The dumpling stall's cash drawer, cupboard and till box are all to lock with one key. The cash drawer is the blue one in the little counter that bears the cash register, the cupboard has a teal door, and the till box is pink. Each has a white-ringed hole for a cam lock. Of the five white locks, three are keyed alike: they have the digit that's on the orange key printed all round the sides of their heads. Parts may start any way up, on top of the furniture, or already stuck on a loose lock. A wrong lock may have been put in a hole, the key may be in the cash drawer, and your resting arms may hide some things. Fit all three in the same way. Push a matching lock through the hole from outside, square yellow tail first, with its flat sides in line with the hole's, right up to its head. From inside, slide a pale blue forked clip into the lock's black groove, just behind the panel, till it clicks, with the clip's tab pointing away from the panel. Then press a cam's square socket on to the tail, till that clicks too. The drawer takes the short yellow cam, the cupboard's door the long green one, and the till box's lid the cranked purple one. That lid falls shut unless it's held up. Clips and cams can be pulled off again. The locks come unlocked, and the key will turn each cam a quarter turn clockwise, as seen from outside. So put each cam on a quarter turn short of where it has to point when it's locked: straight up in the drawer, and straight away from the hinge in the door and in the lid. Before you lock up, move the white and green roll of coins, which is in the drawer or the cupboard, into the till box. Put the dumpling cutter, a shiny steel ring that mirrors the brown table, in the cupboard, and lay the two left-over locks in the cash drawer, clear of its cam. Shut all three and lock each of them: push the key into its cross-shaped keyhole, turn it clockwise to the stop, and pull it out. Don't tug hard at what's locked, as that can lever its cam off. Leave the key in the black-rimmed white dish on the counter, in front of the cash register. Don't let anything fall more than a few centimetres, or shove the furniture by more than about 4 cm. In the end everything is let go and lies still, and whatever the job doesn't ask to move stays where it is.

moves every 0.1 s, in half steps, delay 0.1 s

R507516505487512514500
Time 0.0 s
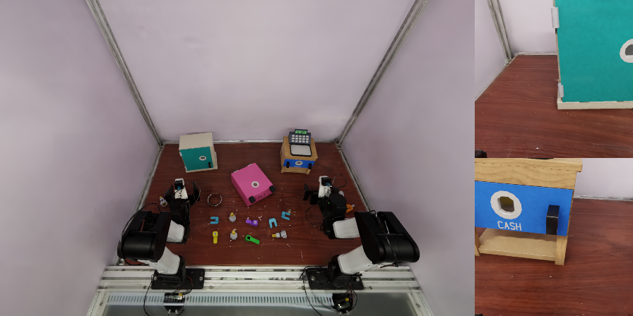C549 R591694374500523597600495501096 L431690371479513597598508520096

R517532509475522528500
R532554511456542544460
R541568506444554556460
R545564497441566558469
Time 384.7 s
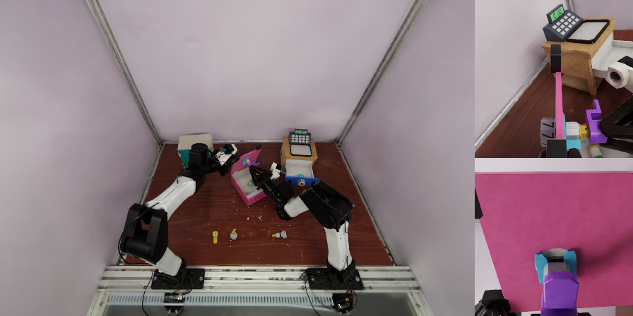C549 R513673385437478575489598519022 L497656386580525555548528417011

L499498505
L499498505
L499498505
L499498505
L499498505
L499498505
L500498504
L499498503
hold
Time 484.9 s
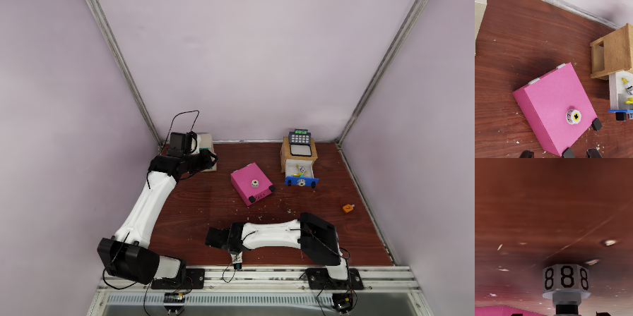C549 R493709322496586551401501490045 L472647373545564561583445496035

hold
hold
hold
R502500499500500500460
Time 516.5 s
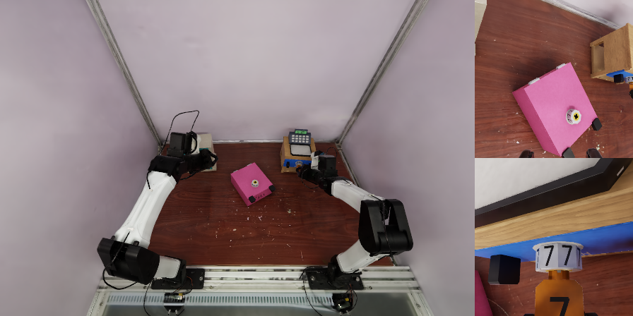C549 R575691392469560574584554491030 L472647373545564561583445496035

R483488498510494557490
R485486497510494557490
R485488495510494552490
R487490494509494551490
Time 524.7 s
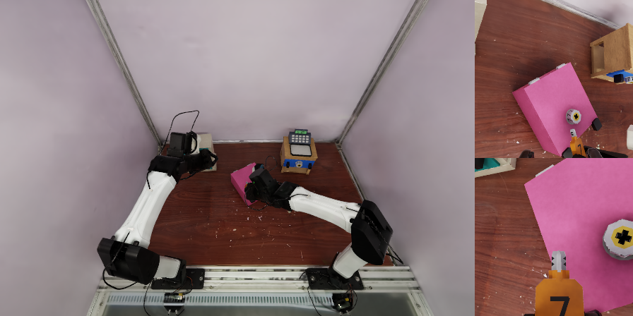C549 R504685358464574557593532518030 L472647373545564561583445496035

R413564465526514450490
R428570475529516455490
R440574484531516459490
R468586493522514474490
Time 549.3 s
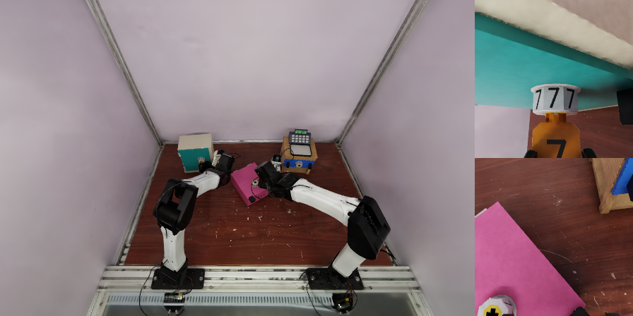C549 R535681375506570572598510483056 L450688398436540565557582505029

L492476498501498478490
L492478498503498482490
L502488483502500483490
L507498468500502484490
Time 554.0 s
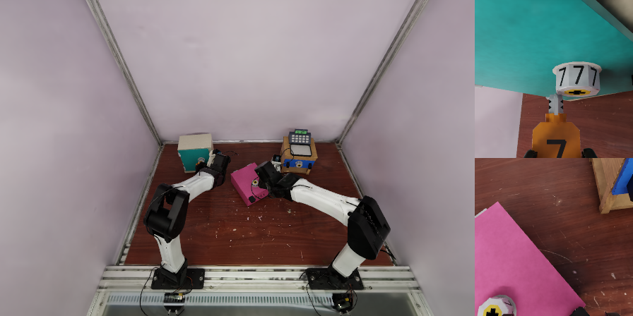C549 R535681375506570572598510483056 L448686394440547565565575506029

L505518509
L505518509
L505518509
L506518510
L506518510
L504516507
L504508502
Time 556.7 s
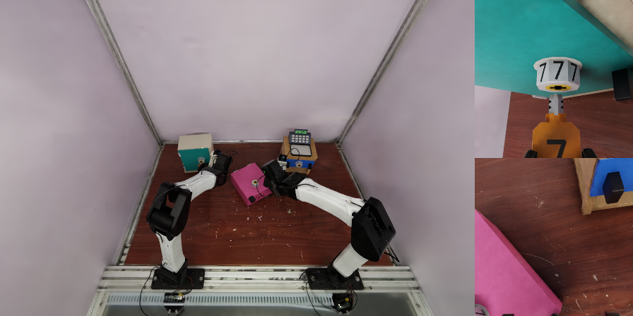C549 R545680376510571570597509476056 L452690392445554564573568506029

R565464497504508502500 L578500448483488427490
R531474498504504502500 L588486453483480415490
R504482500503502501500 L597486448478476411490
R496488498 L603490442471470410490
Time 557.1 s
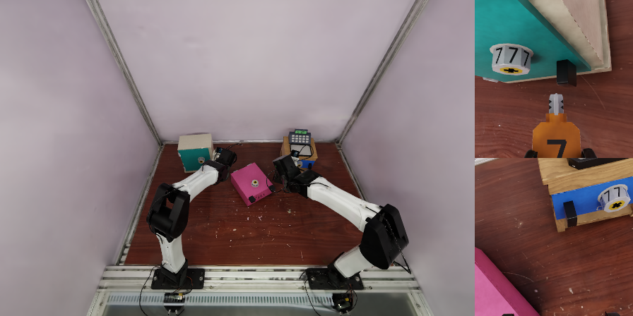C549 R552676377512569572595512472056 L465687390466574558593535510029

R499488498 L605496439465468412490
R500488500 L606504436458464416490
R503488501 L603512431451464420490
R503488501 L604510428444460424490
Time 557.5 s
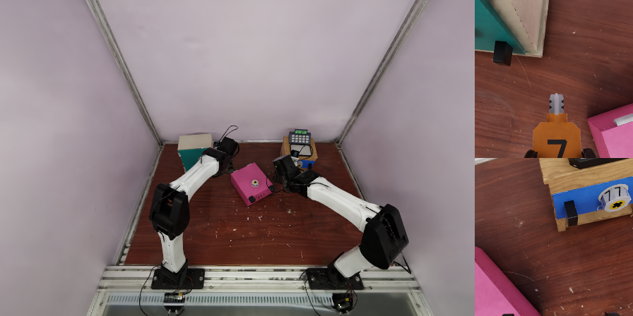C549 R552676377512569572595512472056 L480683388495588547597492525029

R503488501 L604502428441460426490
R503490501 L603494426435458429490
R503492501 L601492423430456432490
R502496499 L588490428426452437490
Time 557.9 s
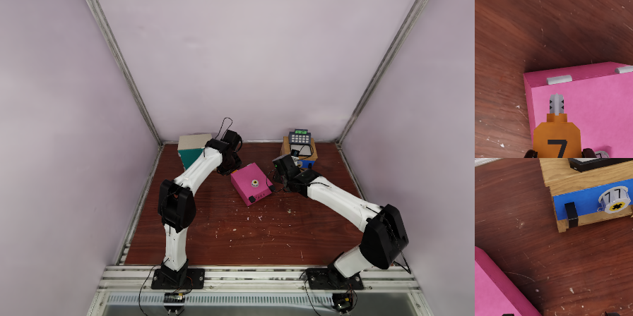C549 R552675377512569572595512472056 L496681385523593528580465548029

R502496499 L573488434421450440490
R502496499 L570486434417452444490
L570482434413454449490
L567480436411456455490
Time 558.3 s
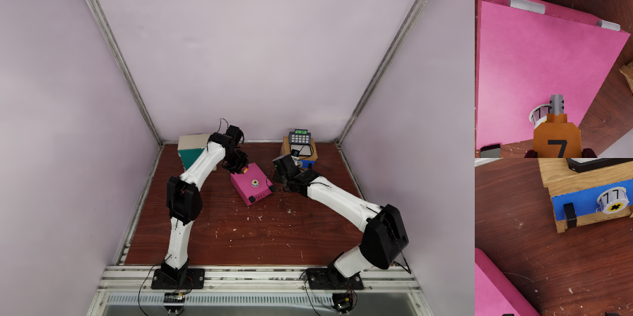C549 R552675377513569572595511472056 L508678382547588509554463575029

L564480435409458458490
L553484439413464465490
L543486447421470472490
L530492460437478479490
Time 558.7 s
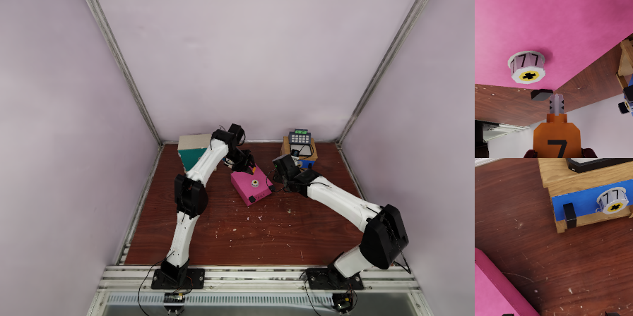C549 R552675377513569572595511472056 L517675379564576491533483593029

L520496467450484485490
L510508469467494491490
L504520467481502495490
L501520467485504497490
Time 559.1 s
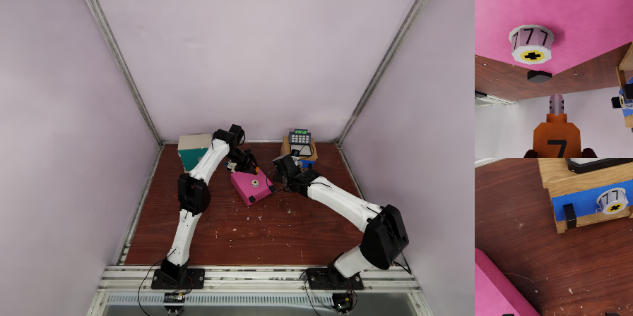C549 R552674377513568572595512472056 L520677379569571486527494596029

L500510468487504498490
L501484474494504497490
L500482472494504497490
L499482470491504496490
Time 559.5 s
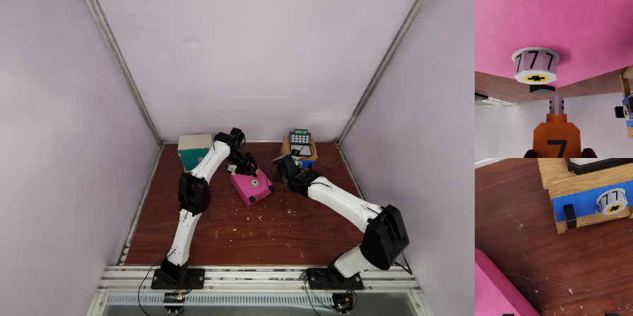C549 R552674377513568572595512472056 L520680379568571484527496596029

L499482470491504496490
L499484470492502498490
L497486474493502500490
L498486480
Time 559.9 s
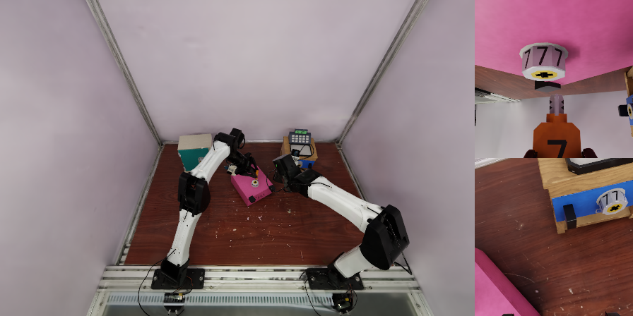C549 R552674377513568572595512472056 L520679376569570481527499596029

L501488490
L501494495
hold
hold
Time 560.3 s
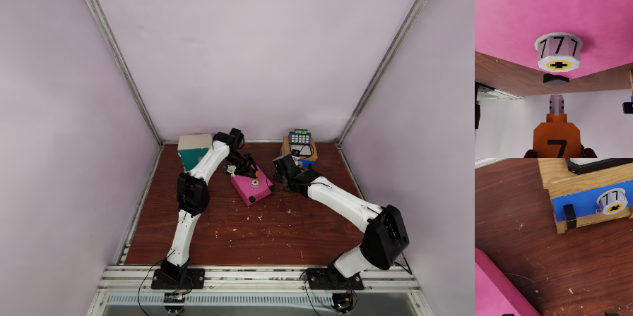C549 R552674377513568572595512472056 L519678375569569480527500596029

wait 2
L499504505502500499490
L496508509502500496490
L493512508
L493518508501498495490
L493514511
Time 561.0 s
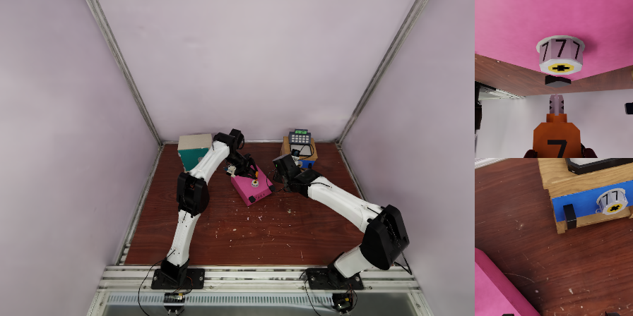C549 R552674377513568572595512472056 L519679375569569479528500596029

L493512511
L494510513503498498490
L496510509
L496508509
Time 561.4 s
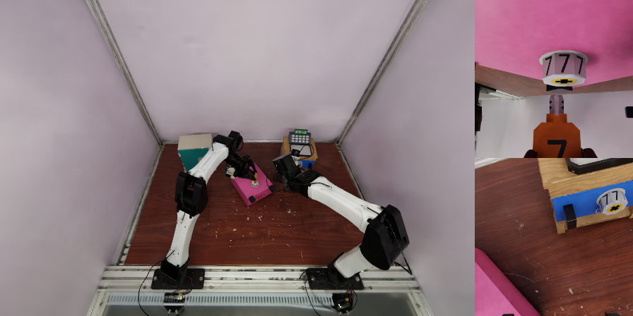C549 R552674377513568572595512472056 L518681375570568480528500596029

L496508509
L496508509
L496508509
L496508509
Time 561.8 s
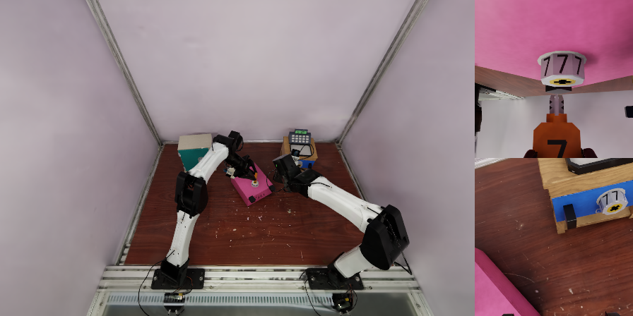C549 R552674377513568572595512472056 L518681375570568480528499596029

L495508507
L496506505
L499504503
hold
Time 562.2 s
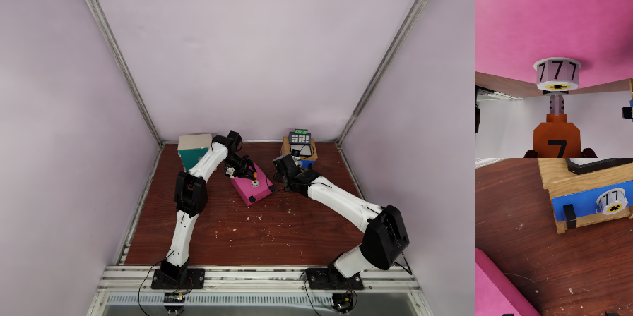C549 R552674377513568572595512472056 L518682376571568481527499596029

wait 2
L500504500
L501504502
L499506503
L499508503
L499510503
L499510503
L498512501
L498512501
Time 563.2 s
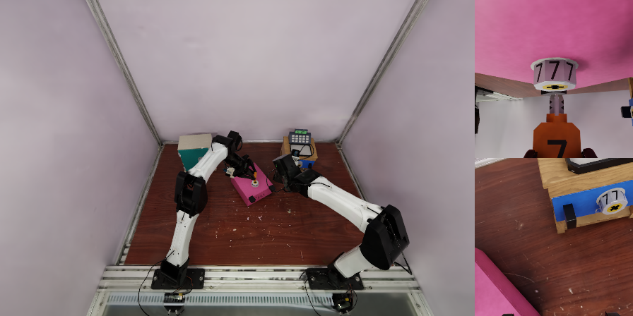C549 R552674377513568572595512472056 L518682376571568481527498596029

L498514501
L498512501
L498510501
L498506501
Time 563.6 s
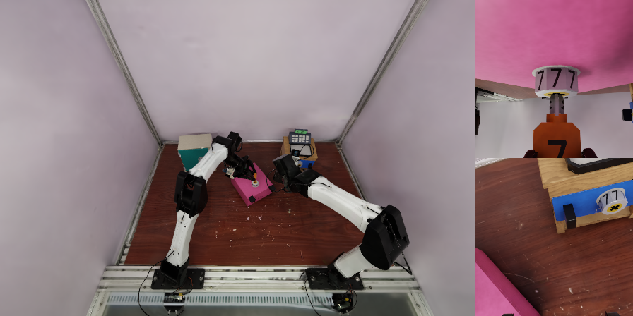C549 R552674377513568572595512472056 L518683376570568481527499596029

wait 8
L501508502
L502514503499498503490
L502512503
L501516502
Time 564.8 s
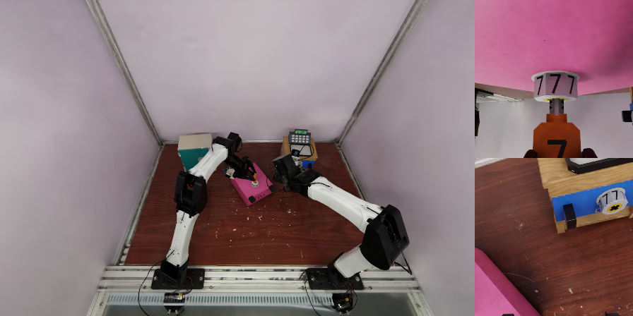C549 R552674377513568572595512472056 L518684376571568481527499596029

L501520502
L501518502
L501508502
hold
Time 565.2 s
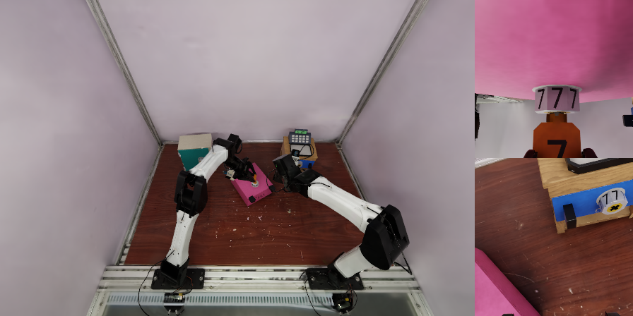C549 R552674377513568572595512472056 L518686376571568480527499596029

hold
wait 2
R491504501491480496500 L500502500500498504540
R484510500482460492500 L500502500500498504540
R467508496475434489500 L500502500500500504534
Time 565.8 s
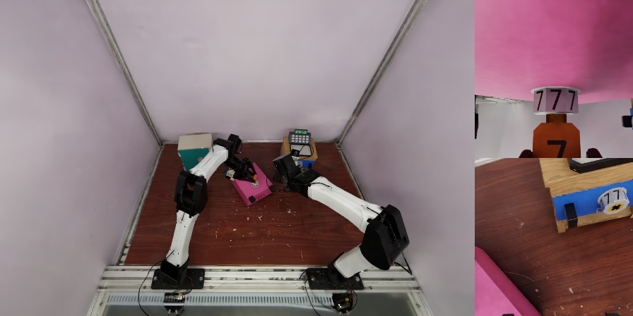C549 R551675376509570571597510477056 L518687376570569481526500596066

R454504492473414486500
R444490491476400486500
R436484489480392489500
R436484486486388492500 L478488499497500502500
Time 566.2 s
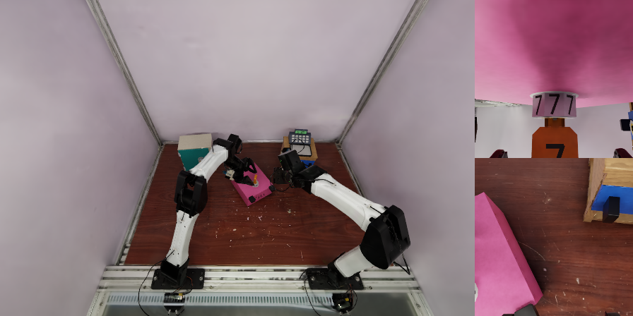C549 R546674376487577562599504516056 L517687377569570481526500597069

R436492482490386494500 L455480498494500501500
R437498479496384498500 L452468509502502499500
R439496478501384502500 L453462523510500497500
R440490477509386508500 L453456523520500495500
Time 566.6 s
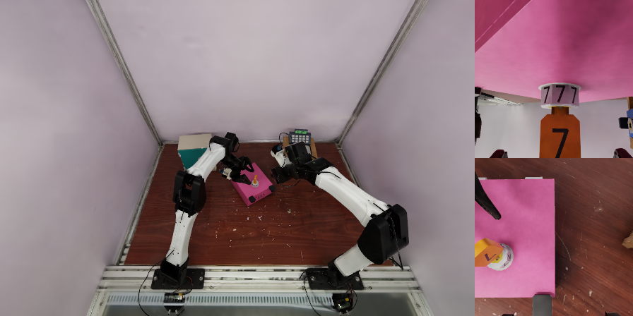C549 R539672375462579548579502561056 L512683378569570483525500597069

R443484478515388514500 L453456516526500497500
R450482478518398519500 L447450505529500497500
R457482481519408521500 L445444504530498496500
R467490487515430521500 L452452505526498497500
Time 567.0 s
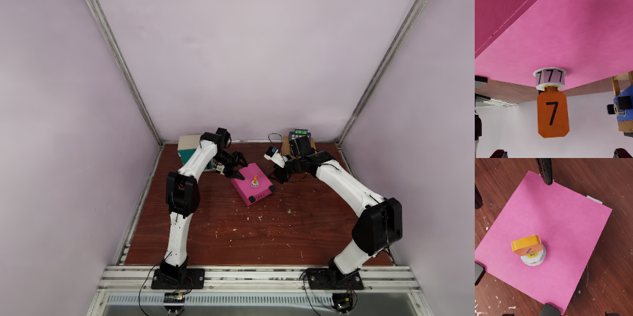C549 R534670375440573531544498590056 L504676379570570491523489597069

R474498492510446517500 L459462505521498497500
R475516496503468512500 L486484499512500500500
R471530503497482506500 L507498492504502500500
R467540499492490502500 L513504495
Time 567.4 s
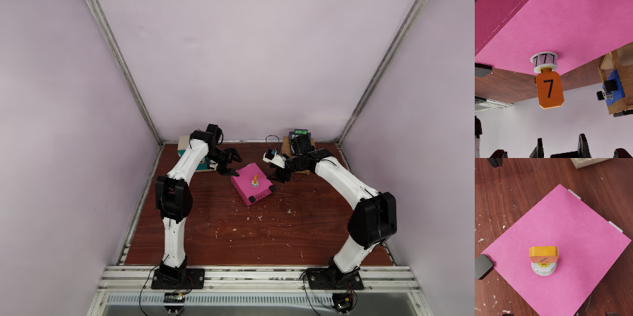C549 R532671375433570524529495596056 L500670379571570497521482596069

R465548492487494498500 L508504498
R471542489487494498500 L506502499
R483532491488496500500 L504502500
R495524499491498501500 L504502500
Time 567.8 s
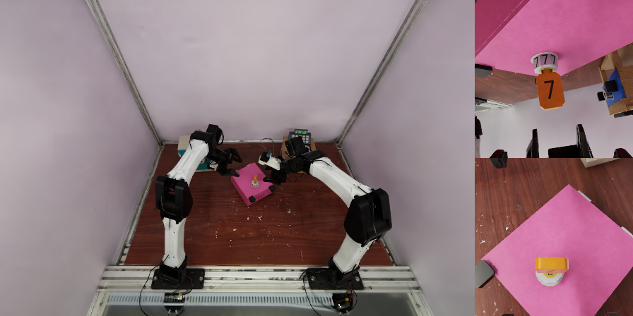C549 R528675374433571521526496596056 L500671379571570497521483596069

R497520499492500502500 L504502500
R497520499492498502500 L503500498
R498520497489498502500 L503498498
R498516497492498502500 L502496499
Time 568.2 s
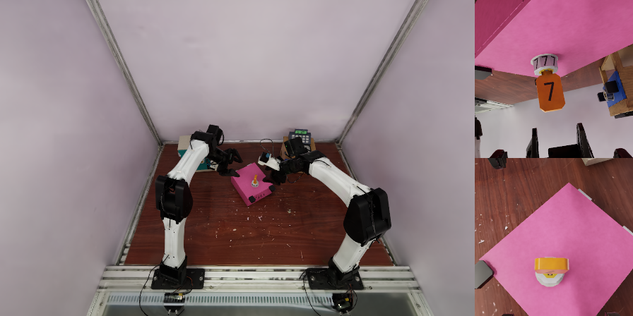C549 R528676375433572521526496596056 L501671379571570497521482596069

R498508497493498504500 L502496499
R497498495
R497498495
R497498495
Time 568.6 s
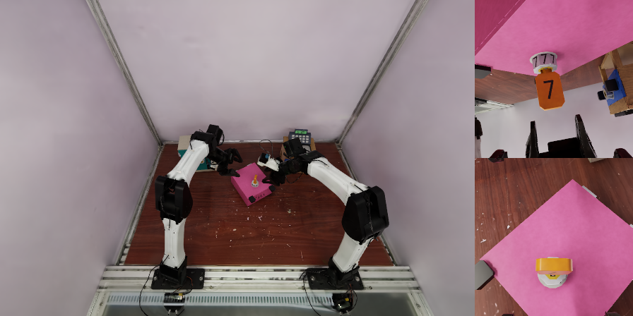C549 R527677374432571519525499597056 L501671379571570498521481596069

hold
hold
hold
hold
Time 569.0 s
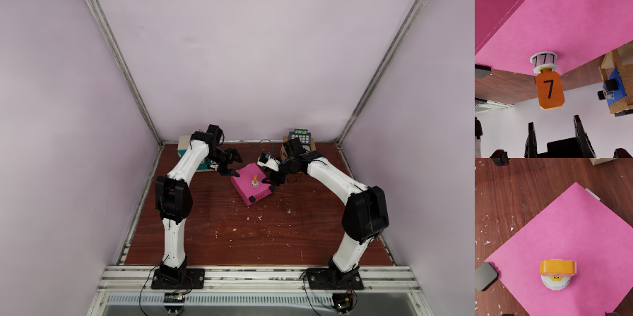C549 R527677374432571518525500597056 L501671379571570498521481596069

hold
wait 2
R489510509503502501500
R478518518504504500500
R471530522505506501500
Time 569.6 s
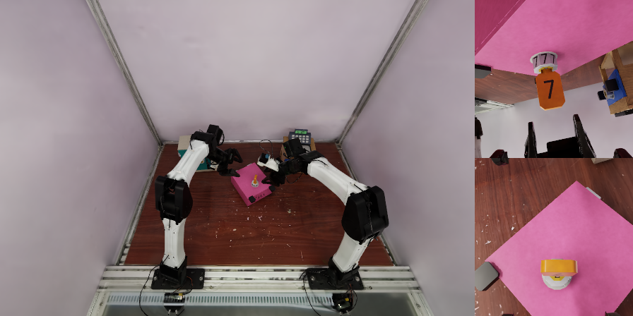C549 R526678374432571518526501597056 L501671379571570498521481596069

R466536517504504500500
R471530514506504499500
R477522516508504498500
R483516515508504498500
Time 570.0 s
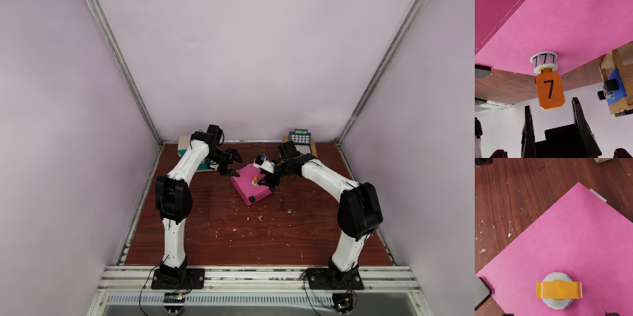C549 R522683375431570517526502596056 L501671379571570498521481596069

R485516514508504498500
R485518511505502497500
R488520507
R488520507
